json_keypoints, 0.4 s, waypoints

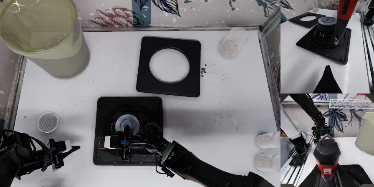R 194 128 186, 4 99 -17, 100 -4 0, 32. L 187 247 82, 31 -80 -51, -93 -37 2, 0. Camera 147 2 848, 31 1 -95, 0 -100 -1
{"right": {"points": [189.8, 9.8, 206.2, 168.4, 129.0, 186.1, 220.3, 127.0, 186.1]}, "left": {"points": [149.1, 342.9, 142.6, 177.4, 242.8, 81.9, 195.9, 250.3, 81.5]}}

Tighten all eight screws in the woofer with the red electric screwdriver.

{"right": {"points": [189.4, 10.1, 200.5, 184.4, 128.5, 179.3, 204.3, 127.6, 179.0]}, "left": {"points": [149.2, 342.8, 142.4, 177.2, 242.7, 81.7, 195.8, 250.1, 81.3]}}
